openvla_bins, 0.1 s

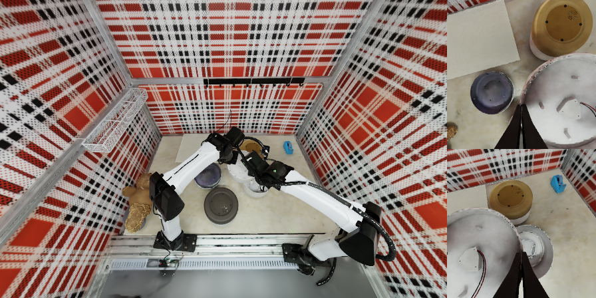R 179 93 676, 19 -6 98, 96 22 -17, 4. L 25 55 707, 11 29 95, 96 22 -18, 3. Camera 796, -1 -64 -77

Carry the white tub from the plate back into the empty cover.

141 132 125 128 131 132 0 143 129 127 128 131 132 0
